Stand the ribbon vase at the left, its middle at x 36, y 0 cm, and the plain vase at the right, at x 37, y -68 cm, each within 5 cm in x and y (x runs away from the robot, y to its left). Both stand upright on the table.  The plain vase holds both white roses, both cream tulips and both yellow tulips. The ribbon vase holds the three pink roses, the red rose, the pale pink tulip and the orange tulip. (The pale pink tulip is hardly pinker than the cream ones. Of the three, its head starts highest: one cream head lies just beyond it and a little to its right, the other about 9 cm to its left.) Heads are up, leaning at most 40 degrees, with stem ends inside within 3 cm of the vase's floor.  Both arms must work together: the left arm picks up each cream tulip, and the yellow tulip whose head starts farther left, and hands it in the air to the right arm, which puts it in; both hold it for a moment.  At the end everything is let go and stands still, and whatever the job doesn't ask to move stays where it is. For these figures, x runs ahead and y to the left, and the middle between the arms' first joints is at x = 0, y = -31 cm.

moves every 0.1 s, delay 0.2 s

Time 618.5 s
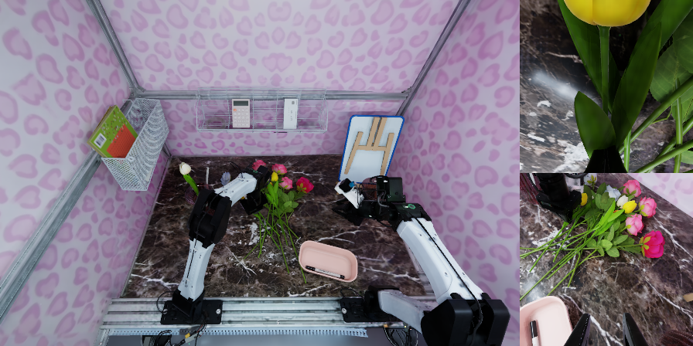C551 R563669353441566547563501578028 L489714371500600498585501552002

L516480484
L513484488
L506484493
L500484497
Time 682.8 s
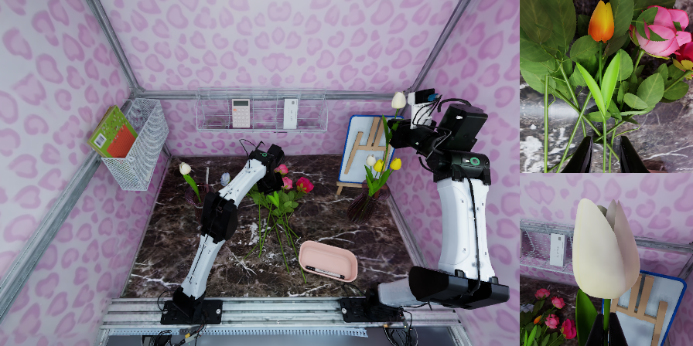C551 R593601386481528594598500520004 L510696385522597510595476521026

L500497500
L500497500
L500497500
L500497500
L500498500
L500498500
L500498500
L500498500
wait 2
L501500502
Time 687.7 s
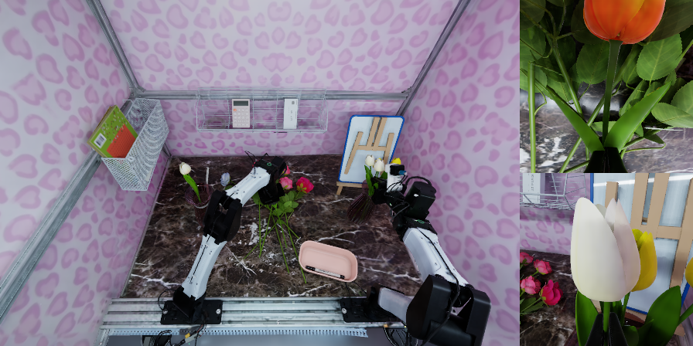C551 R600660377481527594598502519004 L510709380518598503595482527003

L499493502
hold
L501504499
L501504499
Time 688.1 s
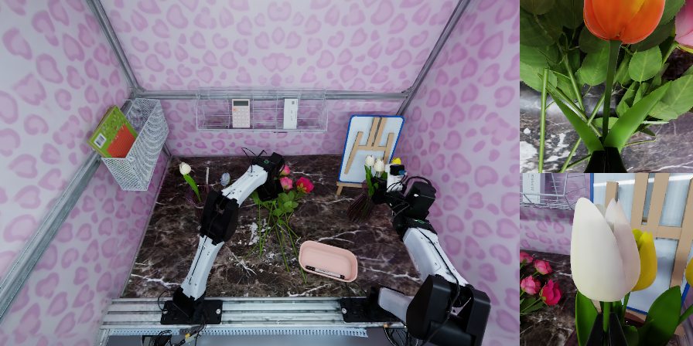C551 R600660377481527594598502519004 L509705382519598507594480526003

L501503499
L501503499
L501503499
L501503499
L501503499
L501503499
L500503500
R500500501500500500524 L495492499501500500498
R500499501500500500524 L490481499504501501498
R500500501500500500518 L481460498508502502498
L473436500514503502498
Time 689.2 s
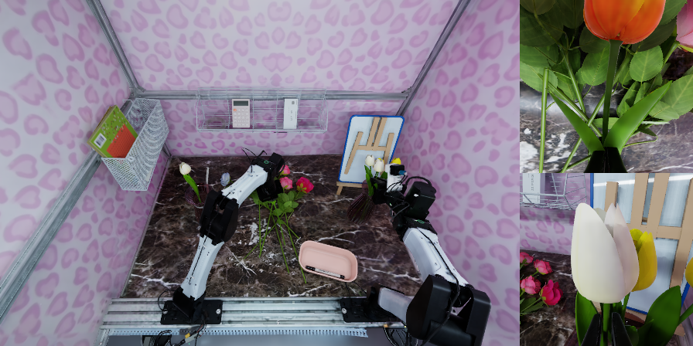C551 R600660377481527594598502519026 L508706381518598506595481526003

R503499488 L466417501518503502498
R505498476 L460412501519503503498
R502497465499498500500 L457418498518503505498
R496499461496495499500 L456426496517504507498
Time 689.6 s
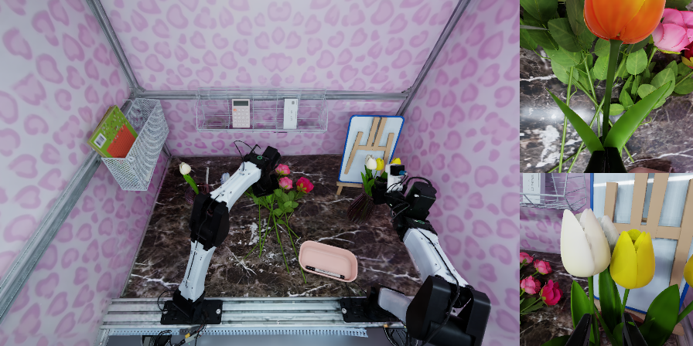C551 R601659375482526595598501518027 L501685381518596522595477520003

R479506465491488498500 L456427496518504507498
R466514468486483496500 L457423497519504507498
R451520473481476495500 L456419498522504506498
R441519475479471493500 L454417498523505506498
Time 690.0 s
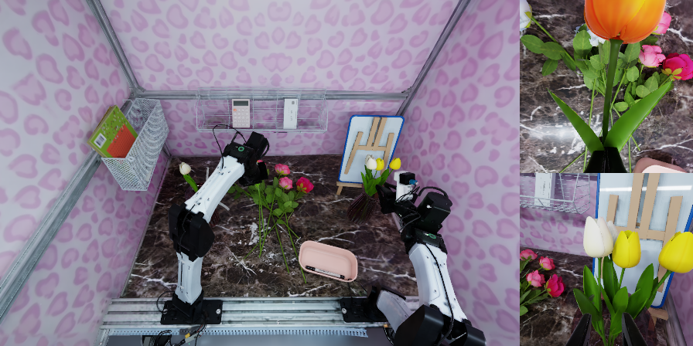C551 R600656364478528594597497523027 L489664381514592537597480513002

R434519477479468491500 L452420496524505507498
R434525478478468490500 L451421497525505507498
R438532479477469490500 L450424497528505507498
R443534480477472490500 L449425497530506507498
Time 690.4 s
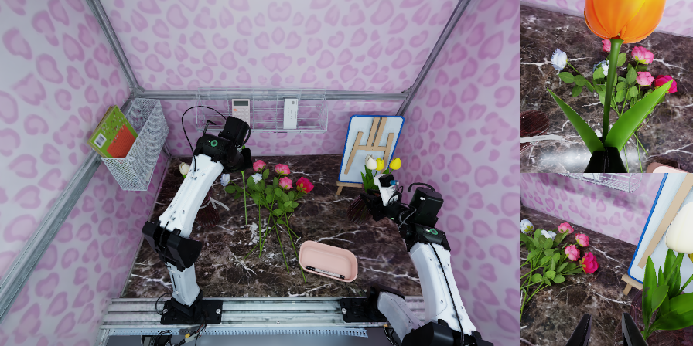C551 R580659359455545578585494552027 L475640380512581557598482505002

R457529483481478490500 L448430499534506507498
R468523485485483491500 L450434502537507507498
R485514490491490494500 L457446506538508506498
R494507493494495496500 L463449510540510506499
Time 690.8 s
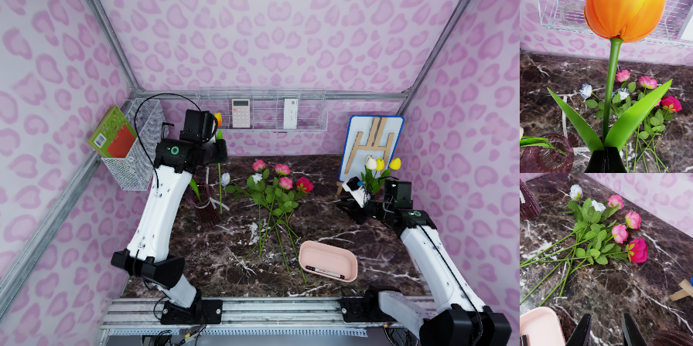C551 R564667354441561553567499575027 L456622377507564577599489500002

R499503496496498498500 L476457511536510505499
R499501497497499499500 L485459512533510504499
R499501498497499499500 L498462510525509502499
R499501498497499499500 L503467508519508501498
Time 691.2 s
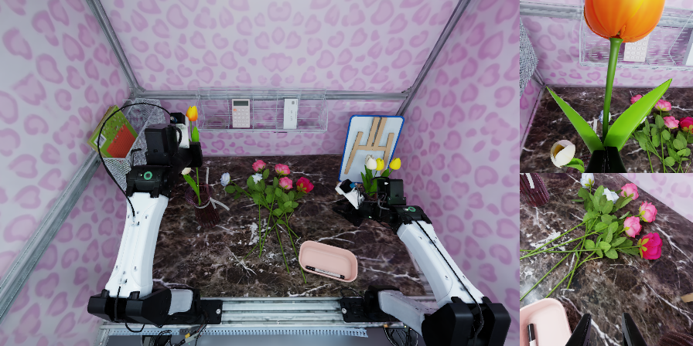C551 R563669353441564549564499577027 L442617377507543590600494495002

R499500498 L506471505514506501499
R499501498 L505477502511505501499
R499501498 L503481501508503500499
L503483500507503500499
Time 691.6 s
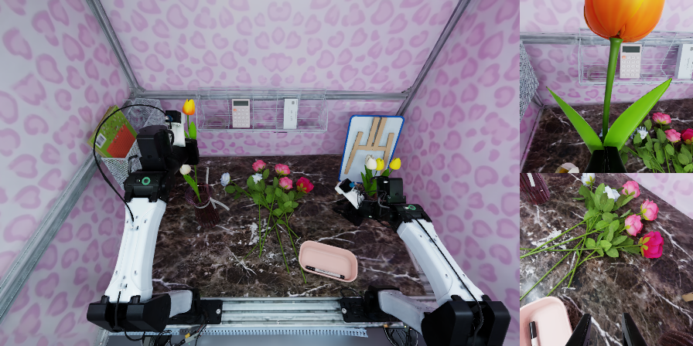C551 R562669353441566548563500577027 L442613379511534594599496490002

L502485499506502500499
L501488499505501500499
L500492499503500500499
L500497500
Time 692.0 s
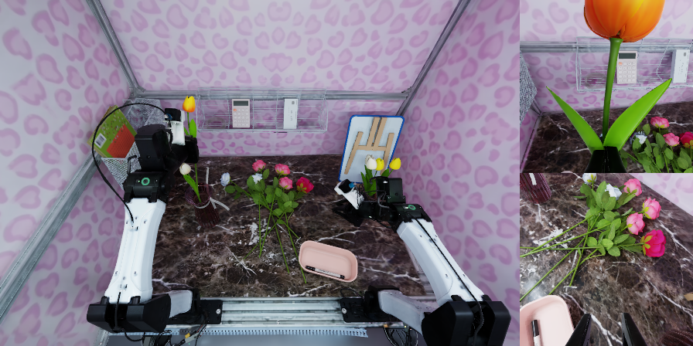C551 R562669352441566547563501578027 L443610379513529595599497488002

hold
L499502501
L499502501
L500502501
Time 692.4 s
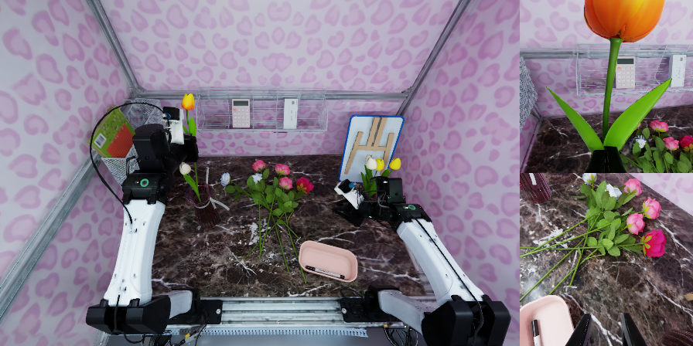C551 R562669352441566547563501578027 L443608379513527595599497487002

L500502501
L499502501
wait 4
L499513499
L498525497
L497542495
L496546493
L495545492504500500499
L496543492507501500499
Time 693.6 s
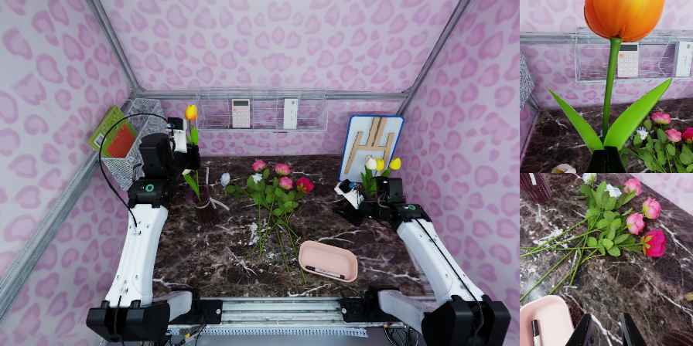C551 R562669352441566547563501578027 L442623378512533594599496489002

L496546492508502500499
L497556491505502500499
L498556493505502500499
L499550493506502501499
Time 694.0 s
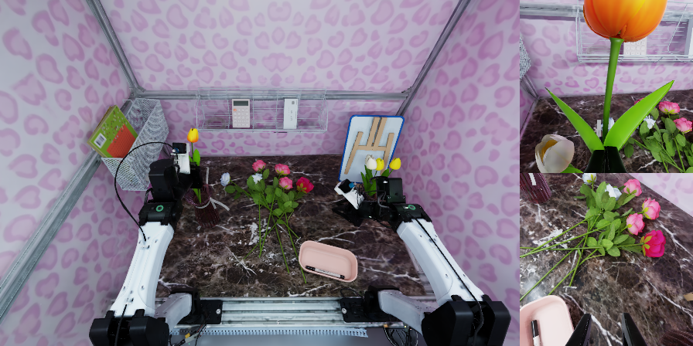C551 R562669352441566547563501578027 L440643375511532594599496490002

L499534495507502501499
L499520496508502501499
L500509498509502501499
L501509497508502501499
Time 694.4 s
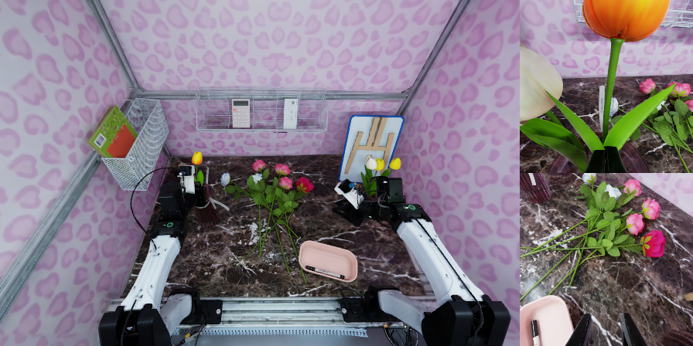C551 R562669352441566547563501578027 L439661372511534593599495490002

L502503497507502501499
L502498498506502500499
L502499498503502500499
L502499498
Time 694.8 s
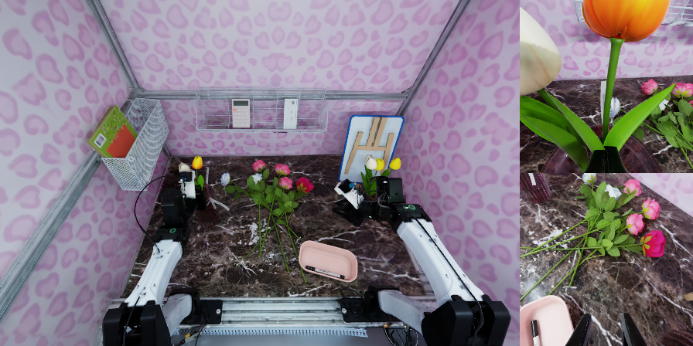C551 R562669352441566547563501578027 L439663372511529595599497489002

L502500498
L502500498
L501500498
L501500498
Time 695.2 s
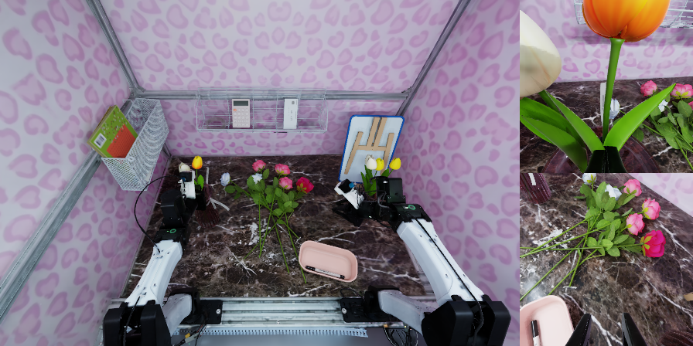C551 R562669352441566547563501578027 L439663372512528595599496489002

hold
hold
hold
hold
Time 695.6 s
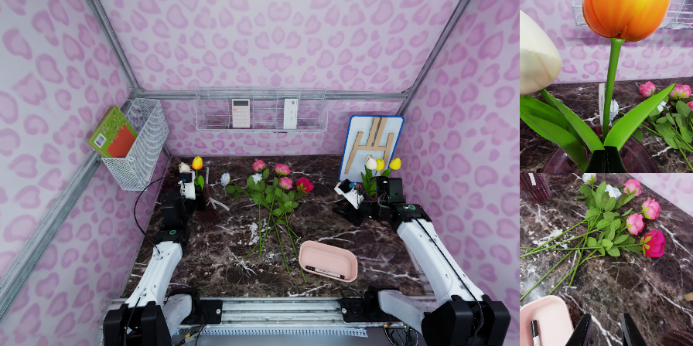C551 R562669352441566547563501578027 L439663372513527595599497488002

L500500500500500500526
L500500500500500500526
L500501500500500500518
hold
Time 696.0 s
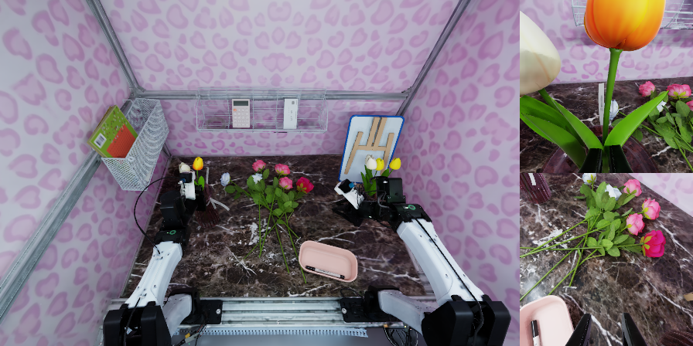C551 R562669352441566547563501578027 L439663372513527595599497488027

L498500488
L496499475
L498495468498500500500
L502494468495501500500
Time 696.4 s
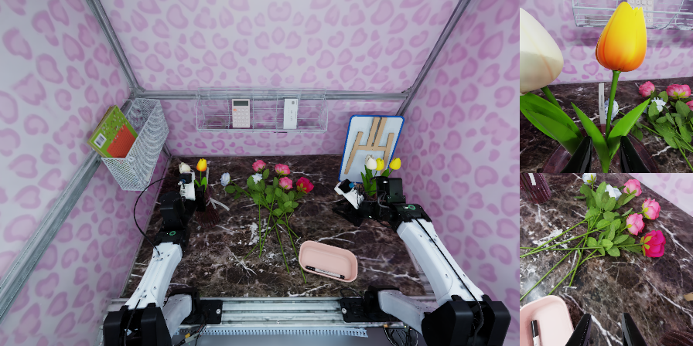C551 R562669352441566547563501578027 L438662369512525596599497488027

L515494479487502501500
L524494489480502502500
L541489503473501504500
L550491510468500507500
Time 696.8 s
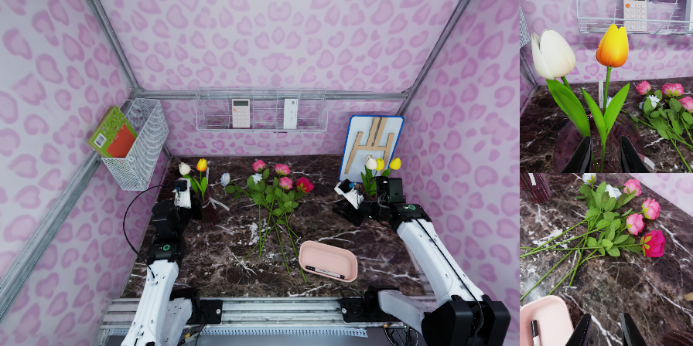C551 R562669352441566547563501578027 L442656361514528595599498486027

L557512517462497508500
L556530518458494510500
L552549516457493511500
L550550514460493511500
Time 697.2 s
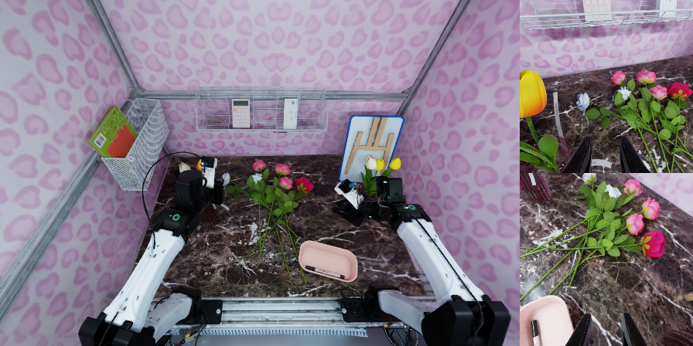C551 R562669352441566547563501578027 L466651370521554581597498476027

L547555512464494510500
L547558511467495510500
L546563508469496509500
L546563507471496509500
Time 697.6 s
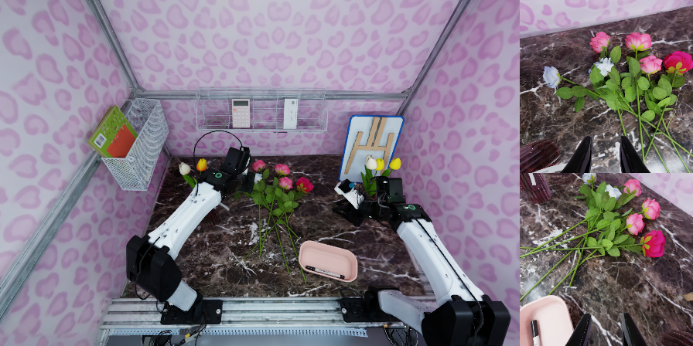C551 R562669352441566547563501578027 L486666379516581557597498476027

L544563505472497508500
L543563503473498507500
L532554498477498506500
L522545492480498506500
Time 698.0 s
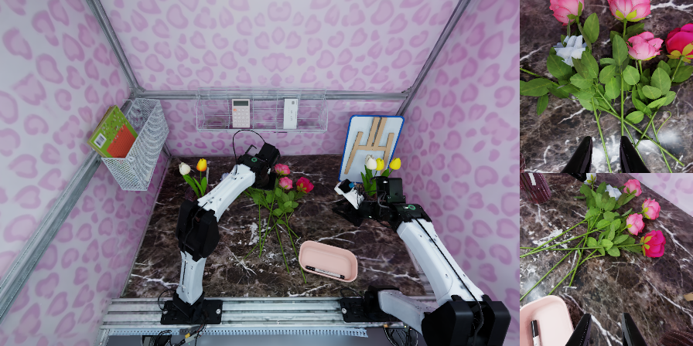C551 R562669352441566547563501578027 L503685387511593536597497477027

L508527486485498505500
L501513485490498505500
L496508484492498504500
L496506487494498504500
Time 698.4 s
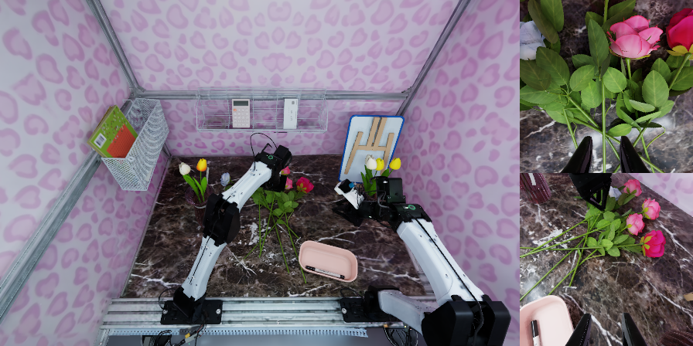C551 R562669352441566547563501578027 L510695388510597524597496477027

L497507489494499504500
L497506490495499504500
L498507491496499503500
L498509492496499503500
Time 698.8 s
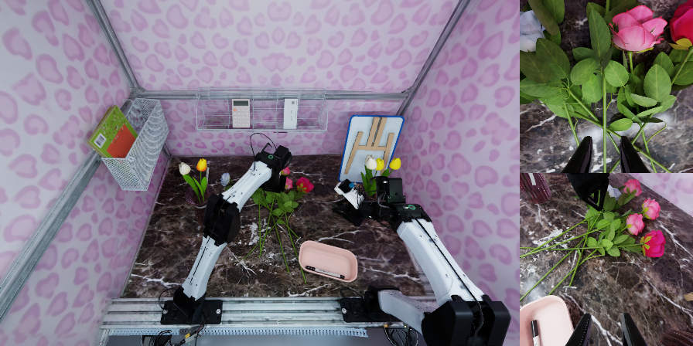C551 R562669352441566547563501578027 L509694387509597522597496478027

L498508495497499502500
L498507497498500502500
L498504500
hold
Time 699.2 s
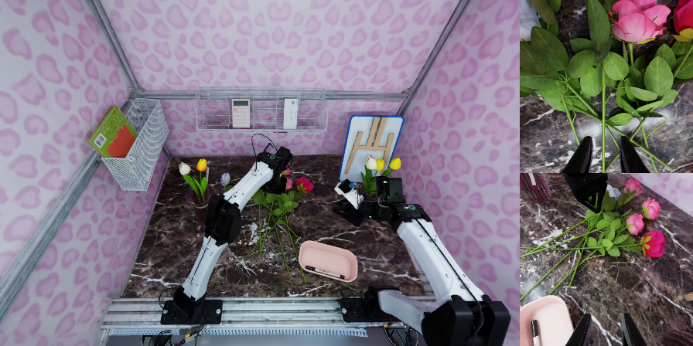C551 R562669352441566547563501578027 L509696385507598519598498479027

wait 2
L500511502
L500522503500500501500
L501533505500500500494
L504535510502500499494
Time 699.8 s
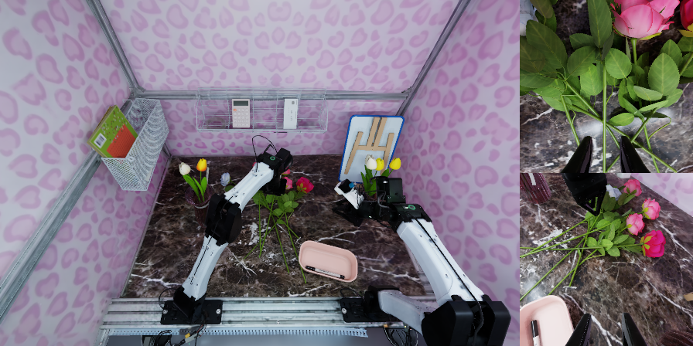C551 R562669352441566547563501578027 L508700383505599516598499479027

L505535512501500499500
L506533513501500500500
L506528512500500500500
L505522511
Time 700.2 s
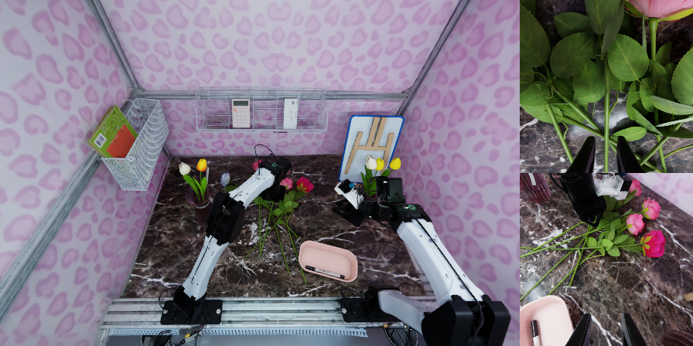C551 R562669352441566547563501578027 L509712384503599513598500479022

L505513512502500499500
L505506513502500498500
L505501512503500498500
L503498509503500498500
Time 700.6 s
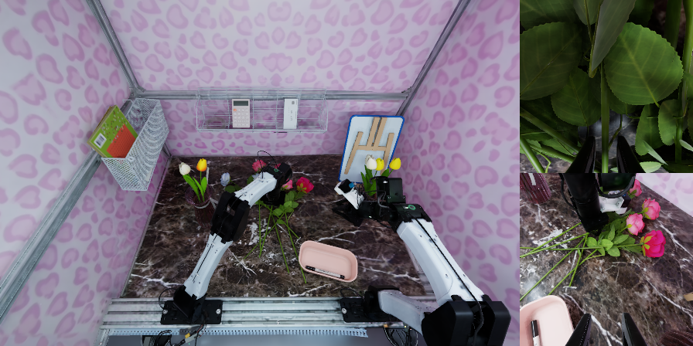C551 R562669352441566547563501578027 L509720384501599511598501479022

L502497507
L501497508
L501497507
L501497506
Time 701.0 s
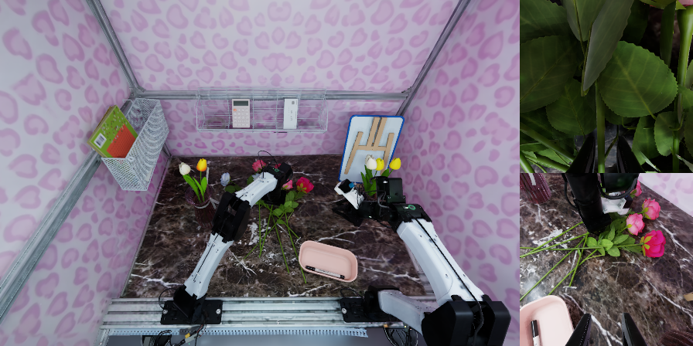C551 R562669352441566547563501578027 L510720385501599511598501479022

L501497507502500499494
L501497507502500499494
L501497506502500499481
L500498505501500499484
L500489504502500499500
L500481504
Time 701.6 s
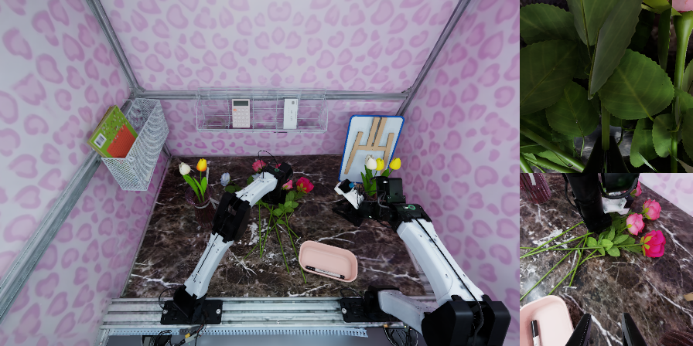C551 R562669352441566547563501578027 L510720386502599512598501479004

L500471502503500499500
L499463500503500499497
L493466497
L489467496
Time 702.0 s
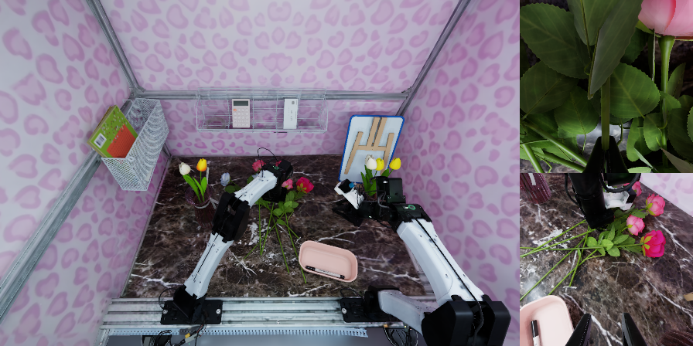C551 R562669352441566547563501578027 L511716387503599514598500479004

L482470495
L476472495503501499497
L481476496503501499497
L491479501505501498497
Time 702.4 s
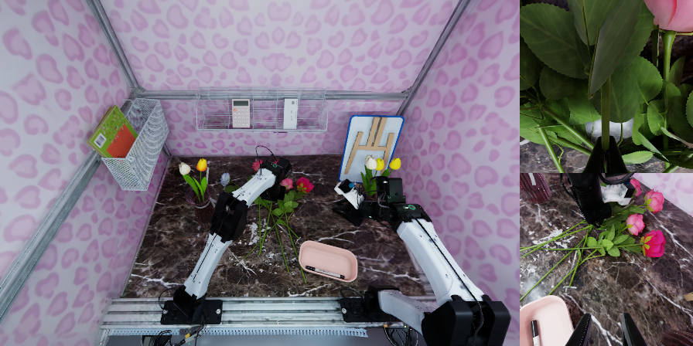C551 R562669352441566547563501578027 L506713385501599512598501480004

L501482503505501498497
L502484501504502498497
L502484500504502498497
L502484500504501498497
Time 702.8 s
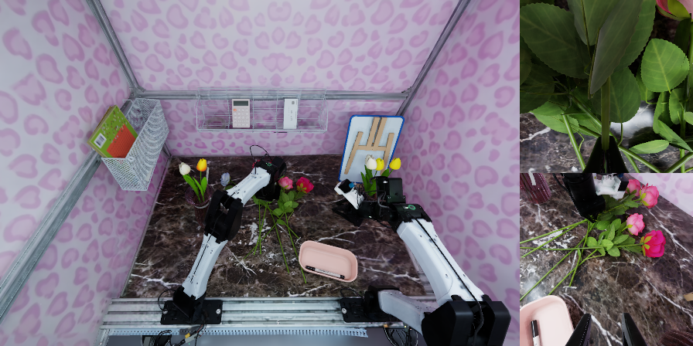C551 R562669352441566547563501578027 L503712386502599513598501480004

L502484500503501499497
L502487501
L501494501
L500497500
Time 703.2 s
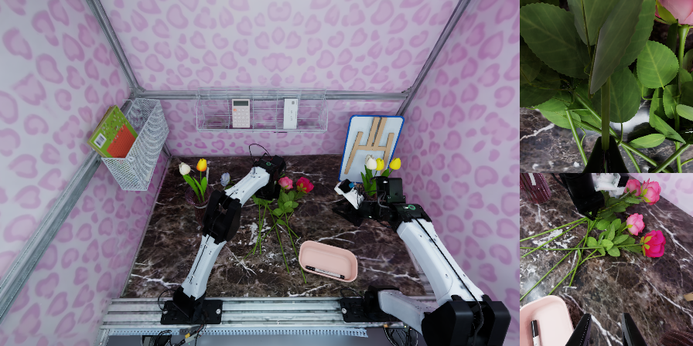C551 R562669352441566547563501578027 L503709386503599515598500479004

L500498500
L500498500
L501498500
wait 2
L500501498
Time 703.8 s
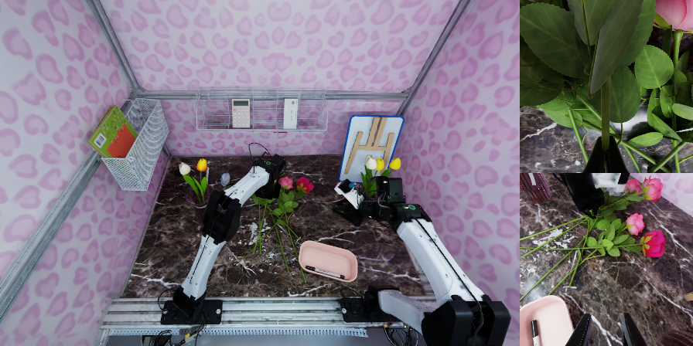C551 R562669352441566547563501578027 L504708386503599516598500479004

L500502498
hold
hold
hold
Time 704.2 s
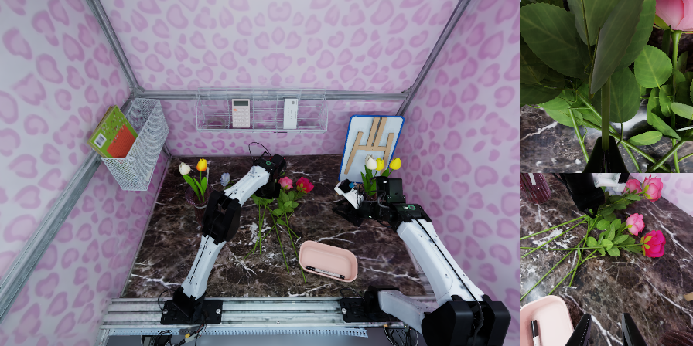C551 R562669352441566547563501578027 L504708386503599516598500479004

L494493493502498500497
L488484488504495500497
L476466478508491501497
L471448476513487500497
L466438475517484500497
L463434477519482500497
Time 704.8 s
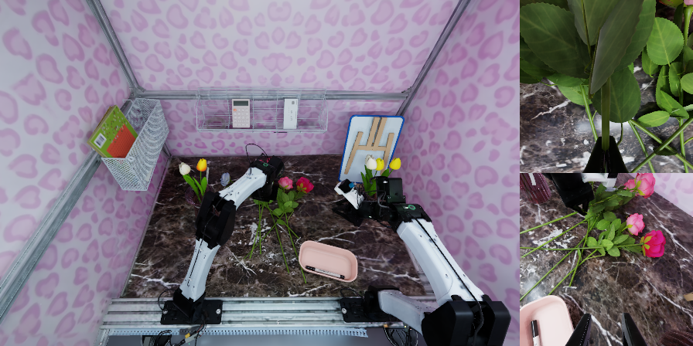C551 R562669352441566547563501578027 L497700378500598519599504484004

L461437480519481502497
L458441481517480503497
L455444482516480504497
L452444481515479505497
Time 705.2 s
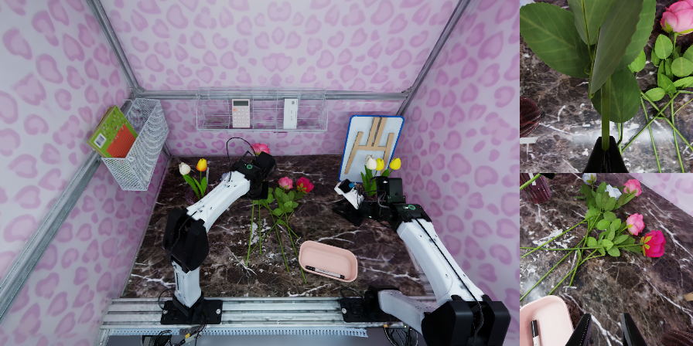C551 R562669352441566547563501578027 L486674370497592540600504499004

L451443482516479506497
L450440484516479507497
L451435489519479506497
L449432491520479506497
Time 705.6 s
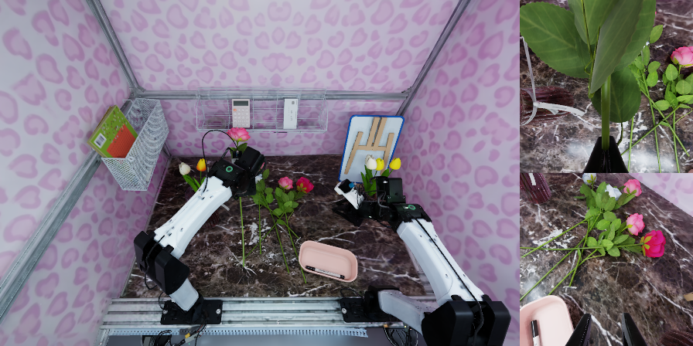C551 R562669352441566547563501578027 L473654364486583554598505518004

L447433493521478507497
L445433494522477508497
L442435498523476509497
L440436499524476510497
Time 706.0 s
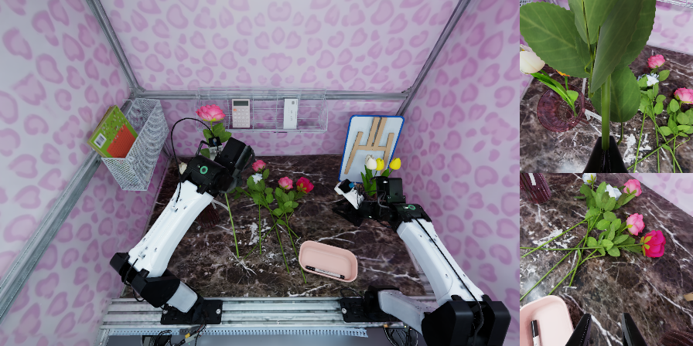C551 R562669352441566547563501578027 L460630361473568568594501535004

L439438501526475511497
L440439503527476512497
L442443506529476512497
L444446509531477513497
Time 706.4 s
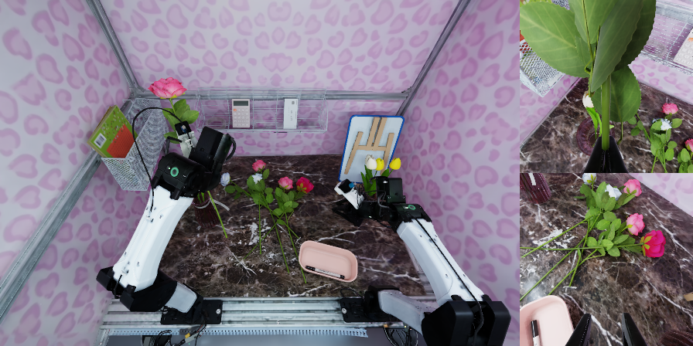C551 R562669352441566547563501578027 L442611359452547574583497555004

L449457512530479513497
L453462514530480513497
L464468515527484511497
L473472514524487509497
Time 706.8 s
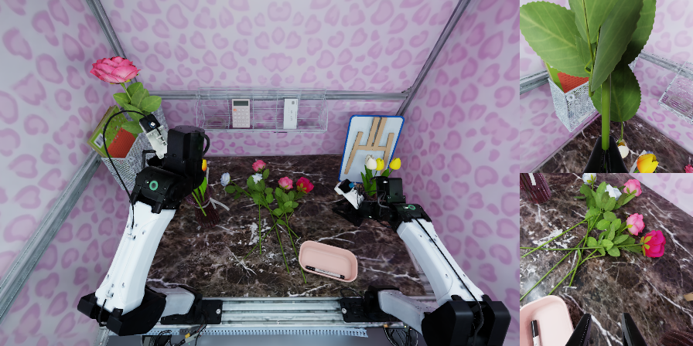C551 R562669352441566547563501578027 L424600358432520571571491570004

L486477512518493506497
L493483509513496503497
L497487506509498501497
L498493505506499500497
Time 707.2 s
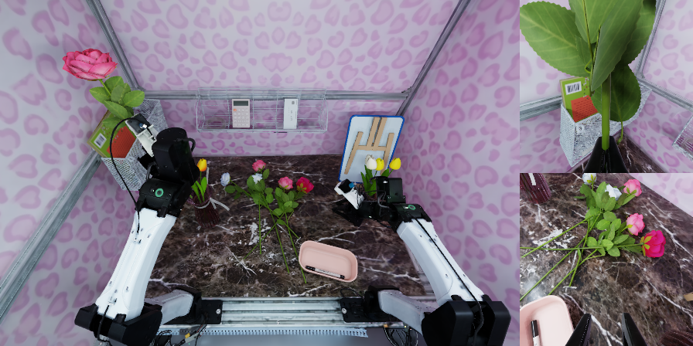C551 R562669352441566547563501578027 L418595361425504566565485575004

L498498505503499500497
L498501506
L499502506
L500503506
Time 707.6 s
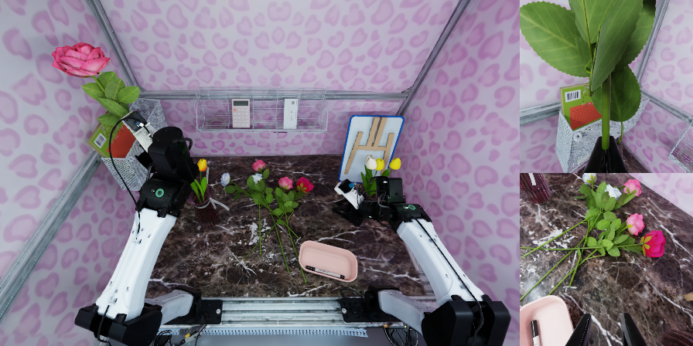C551 R562669352441566547563501578027 L418592360424500565564481575004

L501503506
L501504505
L501504504
L501502502
